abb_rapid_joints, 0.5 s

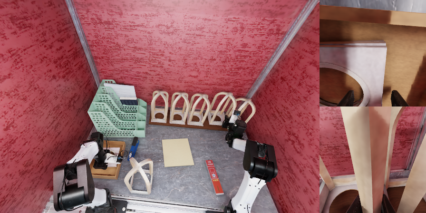R joints -12 120 66 44 -5 1, 576 -410 140, 98 -11 -17, -11 -99 -2, 20. L joints 21 83 44 -51 0 105, 205 384 28, 0 0 -100, -99 -10 0, 45. Camera -78 53 872, 69 4 -72, 9 -100 3
T_ROB_R: MoveAbsJ [-11.9,119.8,66.1,43.9,-5.3,1.1], vmax, fine, tool0;
T_ROB_R: g_MoveTo 20.5;
T_ROB_L: MoveAbsJ [20.9,83.0,44.4,-50.8,0.1,105.3], vmax, fine, tool0;
T_ROB_L: g_MoveTo 45.0;

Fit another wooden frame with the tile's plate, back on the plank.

T_ROB_R: MoveAbsJ [-11.3,121.0,66.2,45.4,-5.2,0.8], vmax, fine, tool0;
T_ROB_R: g_MoveTo 0.0;
